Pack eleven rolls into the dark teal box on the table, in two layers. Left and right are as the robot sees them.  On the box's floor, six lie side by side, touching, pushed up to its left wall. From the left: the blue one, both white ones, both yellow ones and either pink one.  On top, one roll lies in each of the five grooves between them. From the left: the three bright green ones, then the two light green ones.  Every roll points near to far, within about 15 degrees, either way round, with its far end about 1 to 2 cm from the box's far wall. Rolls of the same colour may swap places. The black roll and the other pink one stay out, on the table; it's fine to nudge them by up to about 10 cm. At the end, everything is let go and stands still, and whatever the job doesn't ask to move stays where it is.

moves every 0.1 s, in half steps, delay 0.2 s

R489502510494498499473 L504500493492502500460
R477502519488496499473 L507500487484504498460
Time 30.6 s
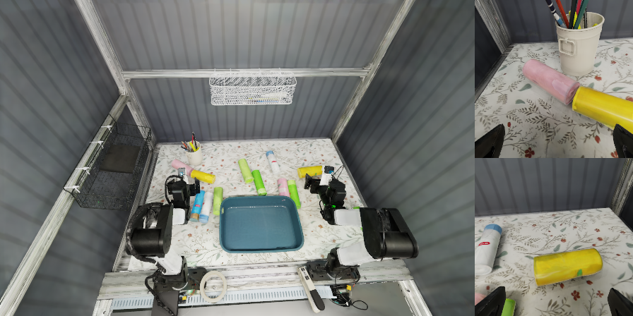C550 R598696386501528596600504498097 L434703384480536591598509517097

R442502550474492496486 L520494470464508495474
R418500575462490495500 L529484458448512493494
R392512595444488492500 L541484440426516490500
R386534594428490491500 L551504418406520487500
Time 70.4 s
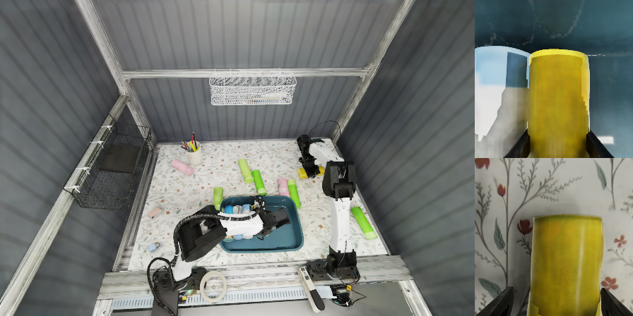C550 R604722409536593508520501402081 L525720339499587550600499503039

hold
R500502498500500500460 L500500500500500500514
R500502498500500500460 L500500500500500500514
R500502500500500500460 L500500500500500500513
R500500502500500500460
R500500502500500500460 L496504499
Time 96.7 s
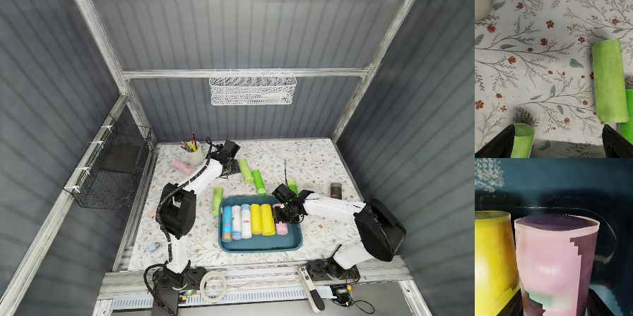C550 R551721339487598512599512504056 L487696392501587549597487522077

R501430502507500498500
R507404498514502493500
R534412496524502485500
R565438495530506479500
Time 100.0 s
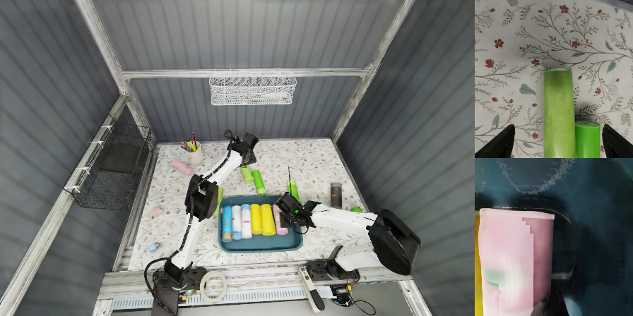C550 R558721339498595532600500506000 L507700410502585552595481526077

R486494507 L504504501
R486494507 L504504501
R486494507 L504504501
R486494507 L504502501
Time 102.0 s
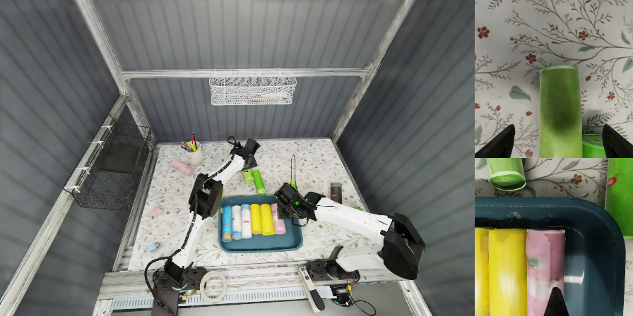C550 R553699345491593536600508503000 L509716412500587550595484528077

R586520562449494483540 L509522515507498498500
R583540580448488487533 L504514509
R575542582456486493525 L503508505
R563534577462486497509 L501506502
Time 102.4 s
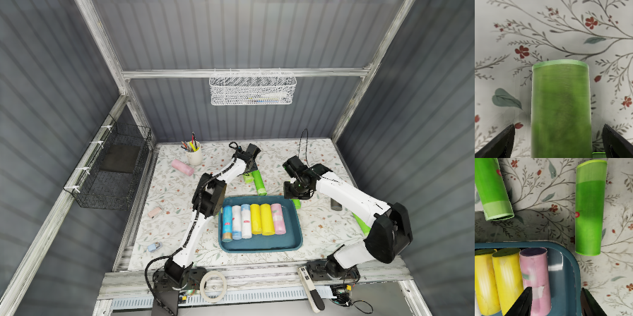C550 R564695361497598518600503496063 L510721413500586551595483528077

R544522546471486499500 L502508500
R532514522476486498500 L500510498
R522510493482488500500 L500508498
R517506482484492498500 L499506498
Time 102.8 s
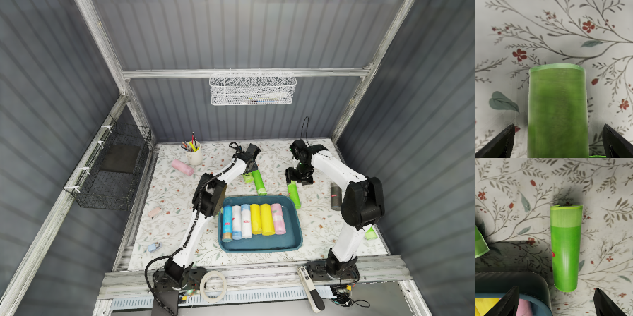C550 R571700376498600507600502498071 L511721414501585552594482528077

R514506477486494499500
R513506479488498499500
R513508482490498500500
R514508483490498498500
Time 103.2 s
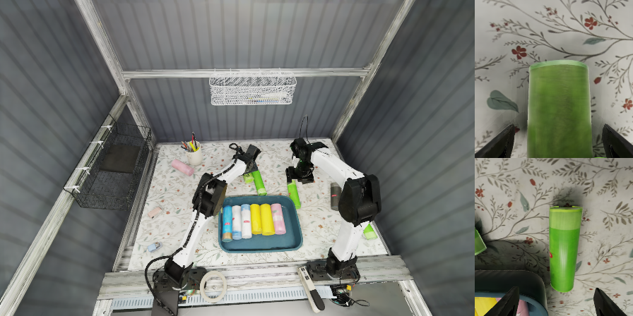C550 R571700376498600504600502502071 L511722413501585552594482528077

R512508484490498498500
R509508488492500498500
R504506491
R501504496
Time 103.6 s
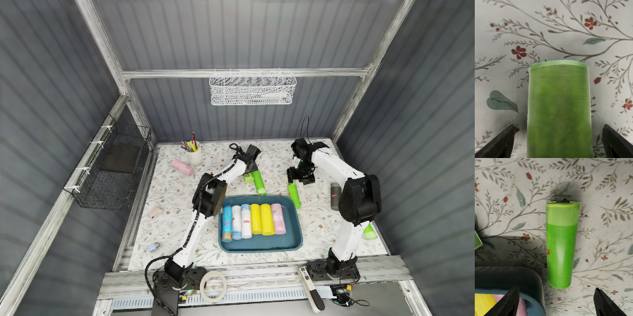C550 R573700375498600501600502502071 L511722413501585552594482528077

R500502498
hold
hold
L500498500500500500460
L500498500500500500460
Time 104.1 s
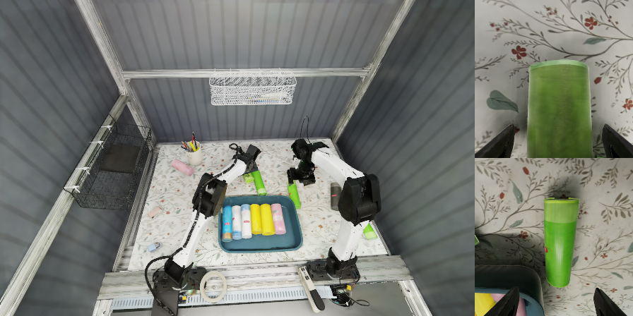C550 R573700374498600500600502502071 L511722413501585552594482528077

L500498500500500500460
L500498500498500500460
L500498500498500500460
L500498500500500500460
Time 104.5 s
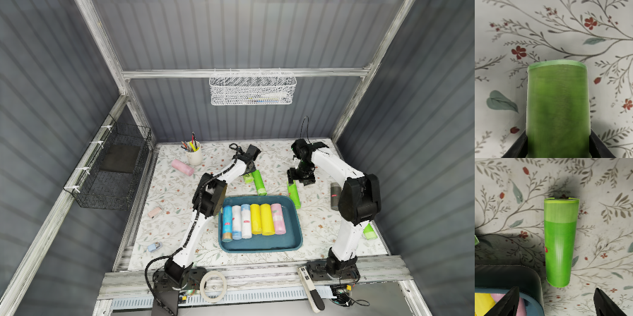C550 R573700374498600500600502502071 L511722413501585552594482528042

L500498500500500500460
L500484498
L500470498
L501440494
L503410495
L503394497
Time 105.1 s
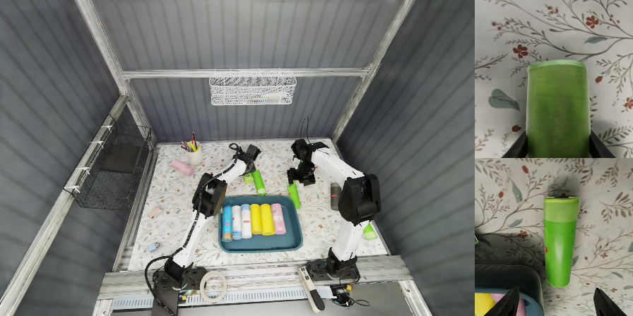C550 R573701374498600500600502502071 L510721412499586550595484528042

L499386494505502497490
L498374467504508501490
L499358446505512503490
L523368407505516505490
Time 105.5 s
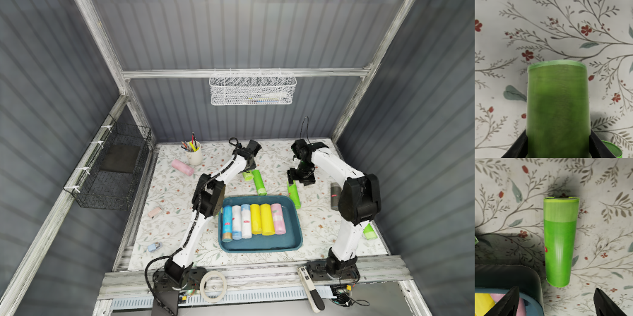C550 R573701374498600500600502502071 L509712411498587549595486529042

L545392375504518507490
L563438351502518509490
L573470345501516511490
L570484350502510509490
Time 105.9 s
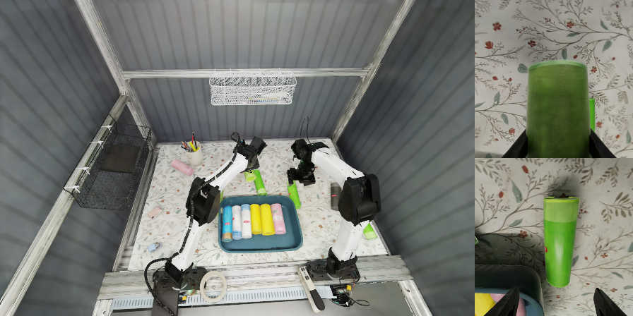C550 R573701374498600500600502502071 L516696394501587550597488519042

L565480360504506507490
L561472362507504506490
L559466362507504506490
L553470369507502506490
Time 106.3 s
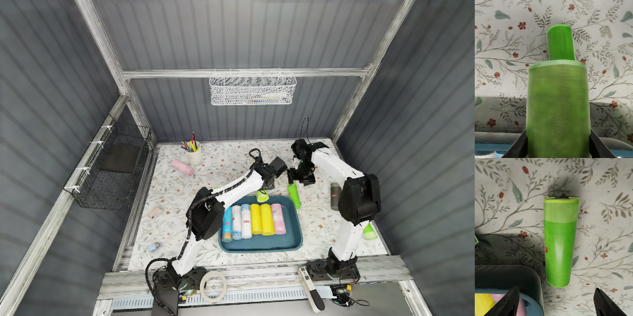C550 R573701374498600500600502502071 L530697368500588547599495509042

L547476378505500505490
L528486412505498505490
L517494447505496503490
L506520485506494501490
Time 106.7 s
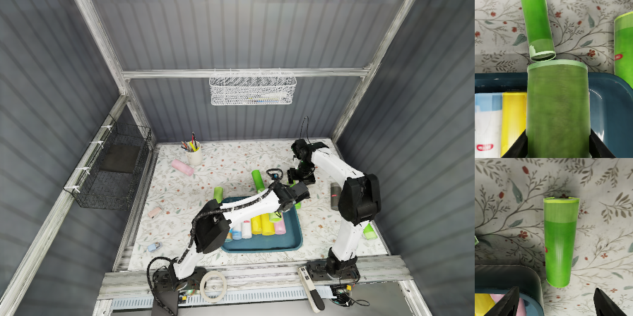C550 R573701374498600500600502502071 L542696345500588547600499502042

L498546510506492501490
L494570515505494503490
L497582514503496503490
L501568515
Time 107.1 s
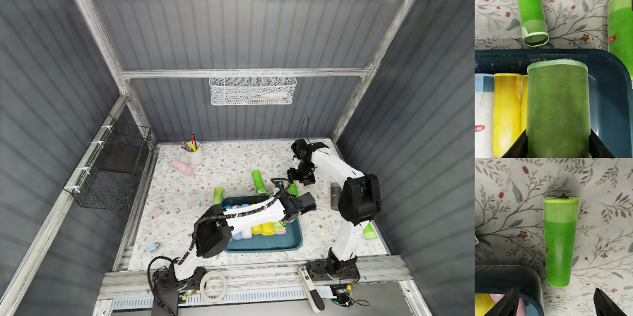C550 R573701374498600500600502502071 L542701342499588548600499503042

L504552516507498498490
L506528516507498496490
L502516515507496498490
L501508515
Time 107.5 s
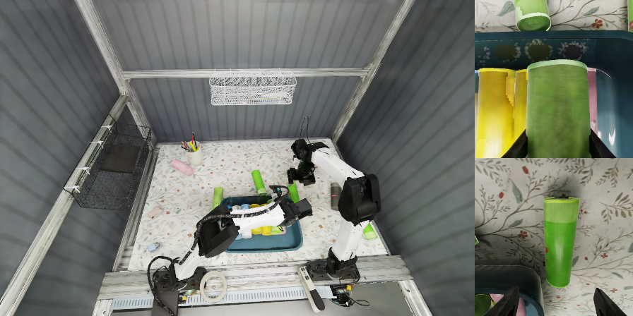C550 R573701374498600500600502502071 L542710342499588548600500503042

L497508514
L495508511
L495508511
L496508509
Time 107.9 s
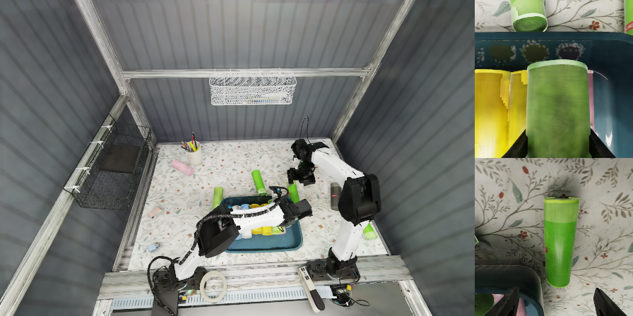C550 R573701374498600500600502502071 L543710342500587549600498504042

L494504507
L497502505
hold
hold
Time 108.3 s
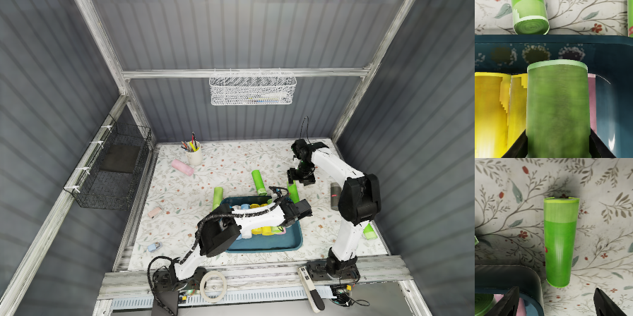C550 R573701374498600500600502502071 L543711344498587550600499505042

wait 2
L499500498498502500514
L499502498498502500514
L499500498498502500513
hold
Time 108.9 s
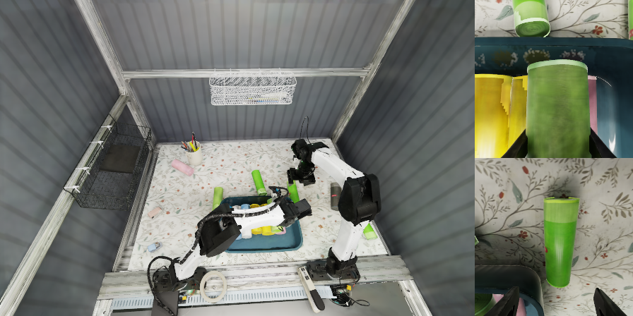C550 R573701374498600500600502502071 L542711344498587550600499505054

L502496499
L502496499
L502484499
L502470499
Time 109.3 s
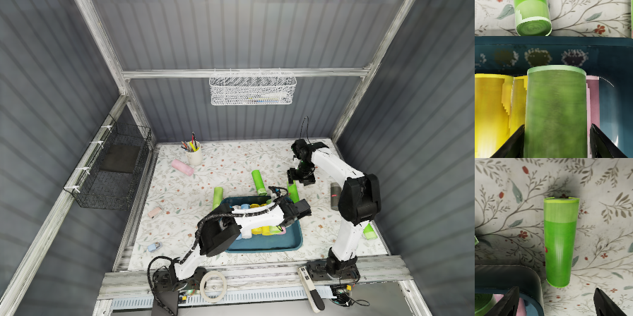C550 R573701374498600500600502502071 L542711344498587550600500505055

L500434498494502499500
L498398500491502496500
L471390507479504493513
L438402509469506492513
L387440515460508494507
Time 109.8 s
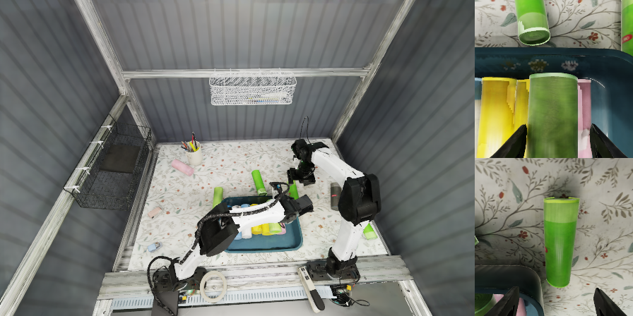C550 R573701374498600500600502502071 L544702346501588548600496505061

L361468521456512493500
L347498518452516492500
L354512518451520488500
L364514518452522484500
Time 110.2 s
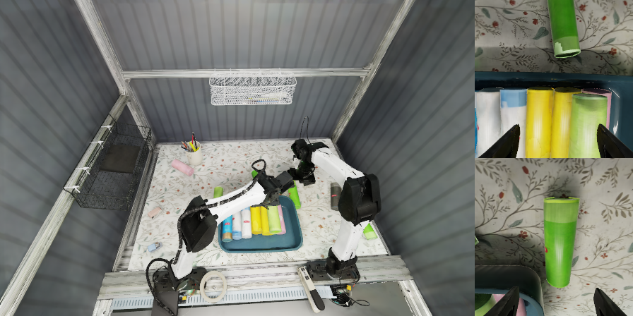C550 R573701374498600500600502502071 L521695353502595531599495509068

L370512517455524483500
L372508516455526481500
L371506514455526481500
L385508509457526481500
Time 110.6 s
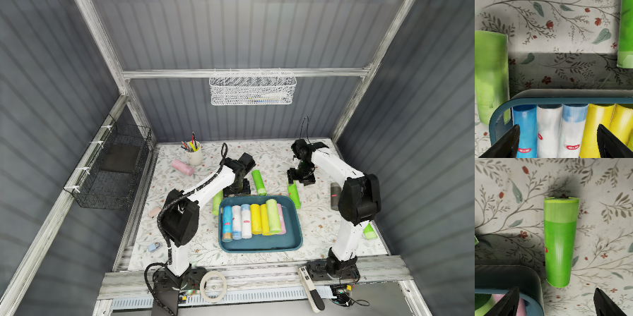C550 R573701374498600500600502502071 L494698362508599510599491509068

L401510509459524484500
L437508497466524486500
L464502487472520487500
L493496480480516489500
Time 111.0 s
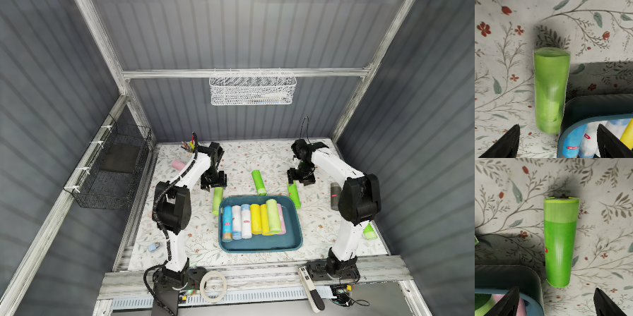C550 R573701374498600500600502502071 L473701368513599493599487507068

L507492479486512490500
L513494482490508491500
L514494485492506492500
L514496487493504494500
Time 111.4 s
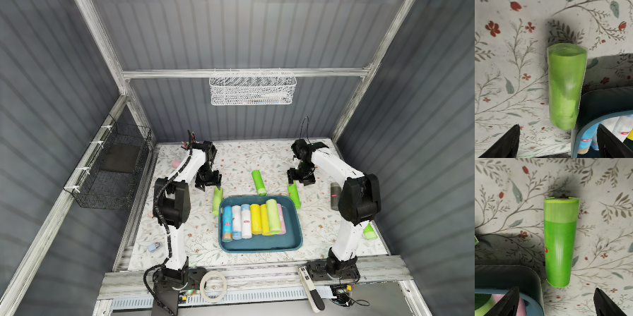C550 R573701374498600500600502502071 L471701367515598487599485502068

L513496489493502494500
L511496490493502494500
L507498496495500497500
L505500497
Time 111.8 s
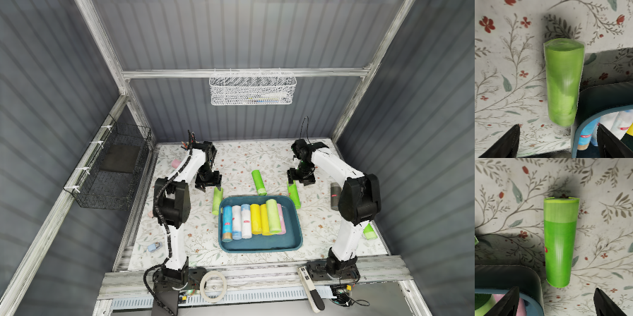C550 R573701374498600500600502502071 L471700366517597485599483501068

hold
hold
hold
hold
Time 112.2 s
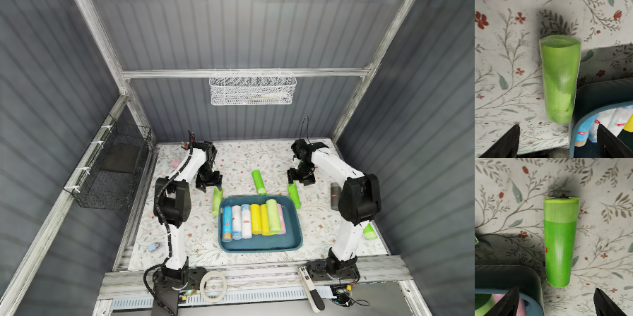C550 R573701374498600500600502502071 L472700365518597483598482501068

hold
L507508504502500509509
L515516508502498517509
L523548514501498529505
L528576519502498535500
L516594518503496530500
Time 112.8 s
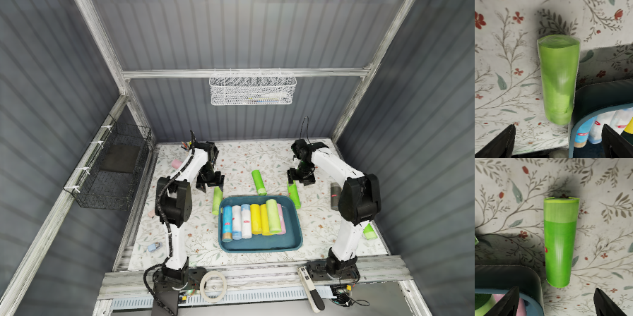C550 R573701374498600500600502502071 L474702365513598482599487500076

L502596519505494520500
L490578516507492512500
L488564516508494508500
L492540515509496504500
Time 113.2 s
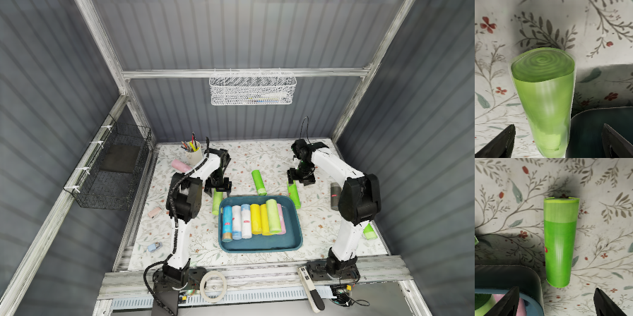C550 R573701374498600500600502502071 L478716366503598479600497500076

L491524512507496504500
L491514510507496504500
L490512506505496505500
L489510503503496505500
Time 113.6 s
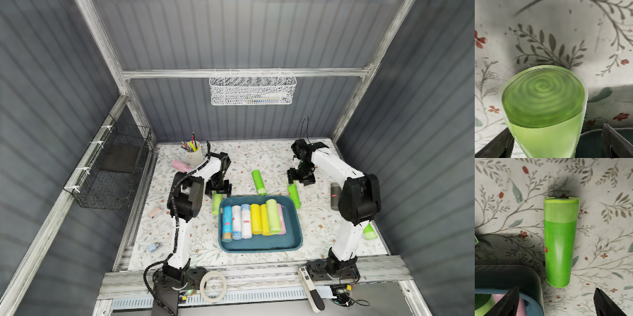C550 R573701374498600500600502502071 L478720367503598482600497500076

L489508501503496505500
L489506501
L491504502
L495500503
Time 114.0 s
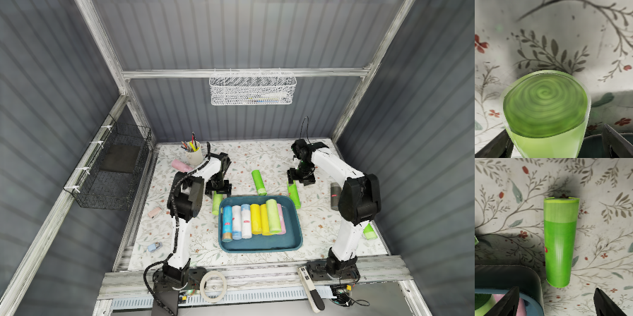C550 R573701374498600500600502502071 L478722367502598483600498501076

L500496502
L500496500
L500496500
L500496498
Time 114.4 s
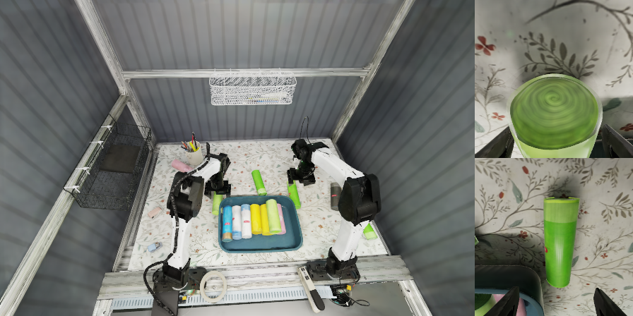C550 R573701374498600500600502502071 L477722367501599483600499502076

L502496500
L502496500
L502494500
L502494500
L502494500
L502494500
L502494500
L502494500
L502496500
L502496500
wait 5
R500512500 L500500500500500502460
R500526502 L500500500500500502460
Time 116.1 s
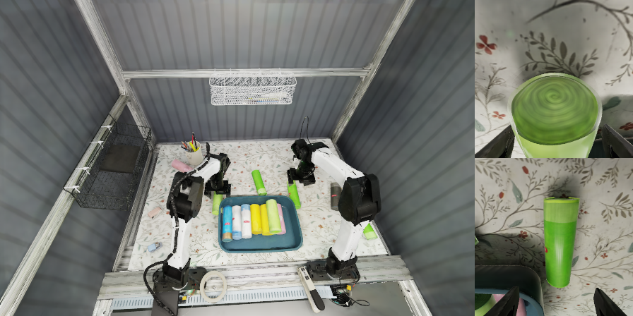C550 R573701374498600500600502502071 L477722367501599484600499502076

R501562502 L498498500500500500460
R500590508 L498498501498500500460
R501596513 L500500500498500500462
R497590520 L502500500498500500462
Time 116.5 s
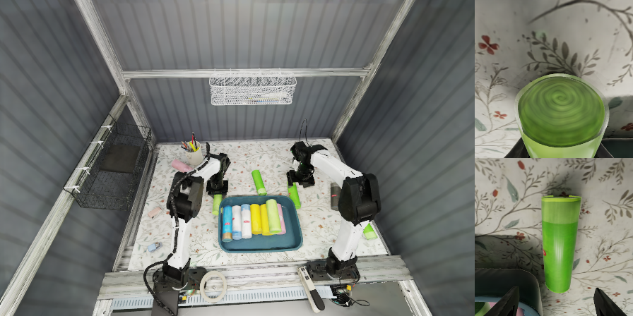C550 R573708372499600498600501502071 L477722367500599484600500502039

R496566524508500502500 L502500500500500500462
R495548521508500502500
R496528517508500502500 L492490500
R497516514 L484476500
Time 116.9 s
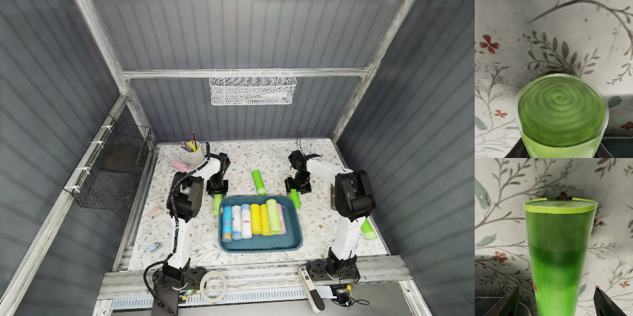C550 R573720373499600498600501501071 L477721367500599484600500502039

R498510508 L473442500
R499508504 L463410499
R500508502 L474376498
R500508500 L486358490
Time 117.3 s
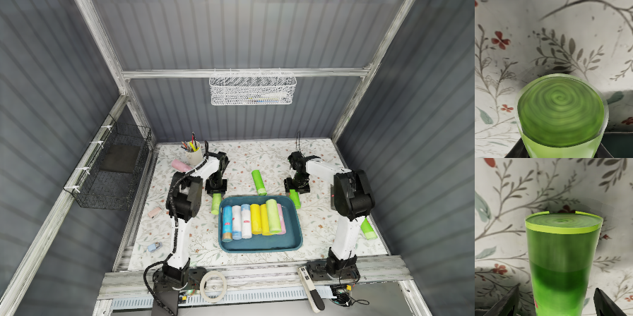C550 R573721375498600501600502501071 L474716368501599483600500503039

R500506500 L529378464
R500506498 L562408439491502502490
R500504498 L609450409487502503490
L640476401487498501490
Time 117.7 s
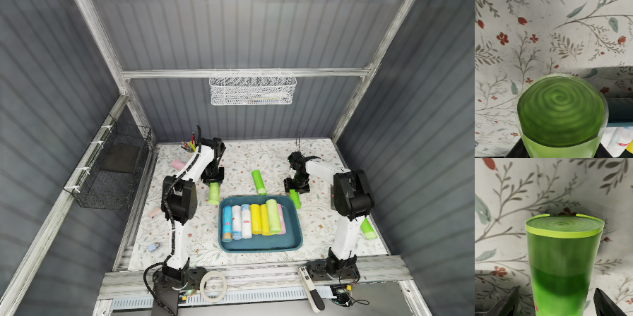C550 R573722375498600501600502501071 L476696369502599488600499503039

L652488401492492500490
L652490408496488499490
L646492416498484500490
L644496424498484500490
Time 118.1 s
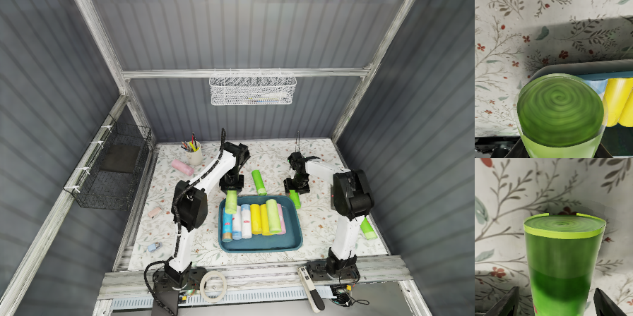C550 R573722375498600500600502501071 L501693353500599484600500498038

L615518442494484501490
L587540456491484504490
L547564477490486506490
L526576496493488504490
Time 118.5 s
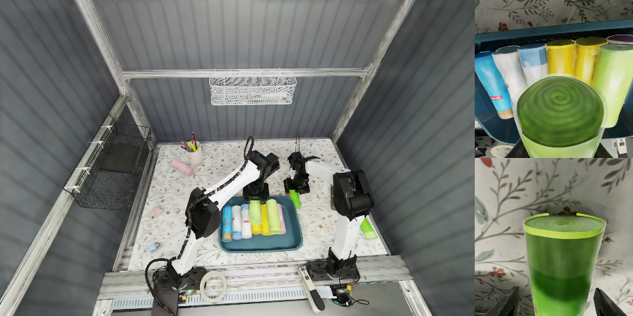C550 R573722375498600500600502501071 L522691342503599486600497499038

L517588504497492503490
L514598503497494503490
L517590506
L520578509
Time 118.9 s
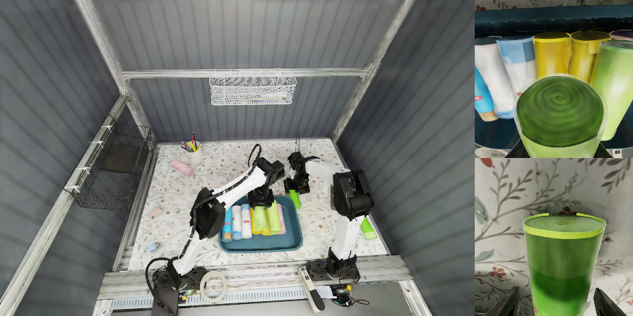C550 R573722375498600500600502501071 L524699341501599484600500504038

L518556509
L514542503
L508534500
L505532497
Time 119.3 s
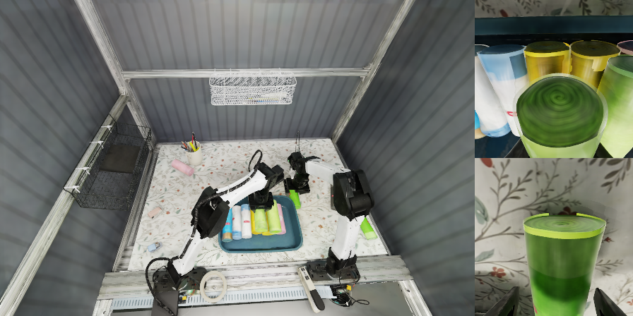C550 R573722375498600500600502501071 L526705342502599485600499505038

L503532495
L501530494
L501520496
L502508499
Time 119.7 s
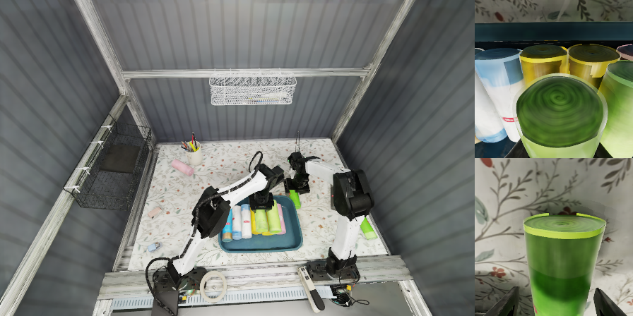C550 R573722375498600500600502501071 L526708342501599484600500506038

hold
hold
hold
hold
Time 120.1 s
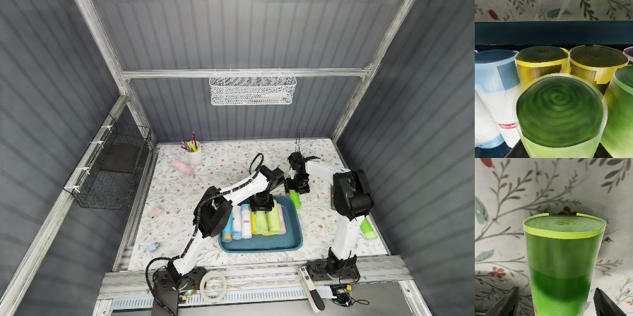C550 R573722375498600500600502501071 L526710342501599484600500506038

hold
hold
hold
L500498498498500500514
L500498500500500500514
L500498500500500500513
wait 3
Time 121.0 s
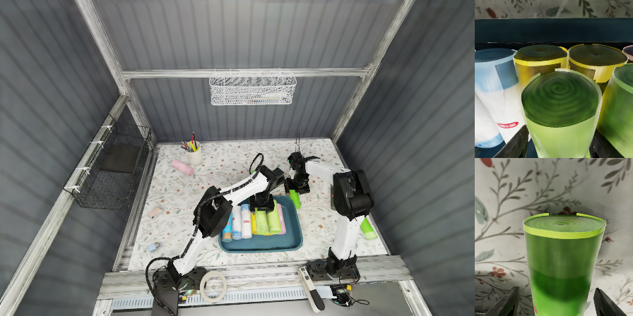C550 R573722375498600500600502501071 L526709342501599483600500506051

R500500500500500500460 L498484500
R500500500500500500460 L498470500
R500500500500500500460 L496436501504500501500
R500500500500500500463 L491410502508500500500
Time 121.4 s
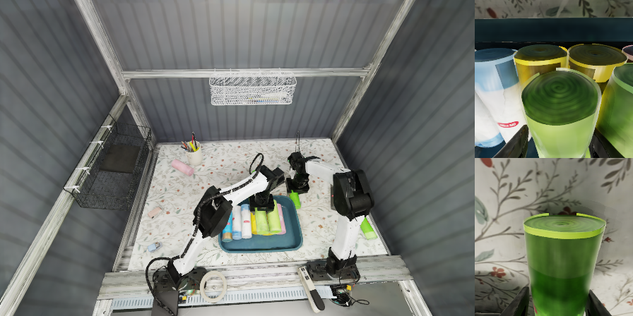C550 R573722375498600500600502501038 L527708342502599483600499506051

R500500500500500500464 L455408506518500502520
R500500500500500500464 L420418507527498507520
L370440517535498507510
L343460534542498504500
